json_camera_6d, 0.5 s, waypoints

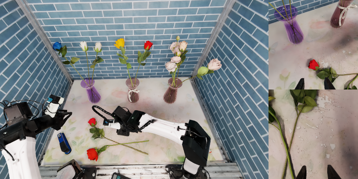R -87 235 735, -39 42 82, 10 -87 49, 29. L -342 120 614, 35 -17 92, 91 32 -28, 29. Camera 846, -2 -63 -78
{"right": {"position": [-0.087, 0.235, 0.735], "rotation": [-0.915, -0.272, -0.299, 0.099, -0.868, 0.487], "gripper": 0.029}, "left": {"position": [-0.342, 0.120, 0.614], "rotation": [0.246, -0.932, -0.265, 0.906, 0.318, -0.280], "gripper": 0.029}}

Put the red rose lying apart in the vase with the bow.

{"right": {"position": [-0.128, 0.298, 0.730], "rotation": [-0.978, -0.109, -0.181, -0.022, -0.800, 0.600], "gripper": 0.028}, "left": {"position": [-0.342, 0.120, 0.614], "rotation": [0.247, -0.932, -0.265, 0.905, 0.319, -0.281], "gripper": 0.028}}
